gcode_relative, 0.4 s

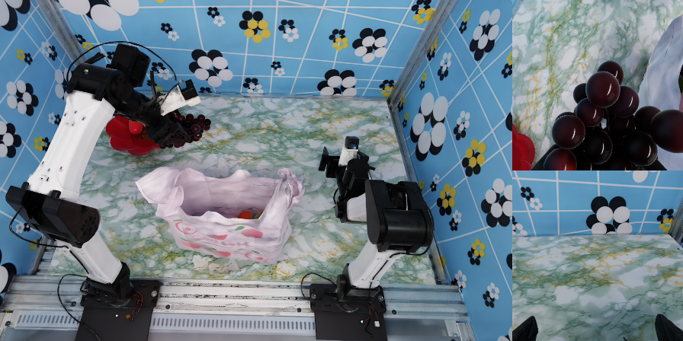R 421 -316 104, 97 -3 -24, -3 -100 0, 92. L 339 134 302, 20 -54 -82, -92 -38 2, 60. Camera -137 -49 900, 52 0 -86, 2 -100 1

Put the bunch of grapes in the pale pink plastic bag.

T2 G91 G1 X-30.6 Y-33.5 Z12.3 A-2.2 B-1.0 C-6.7 S54.9
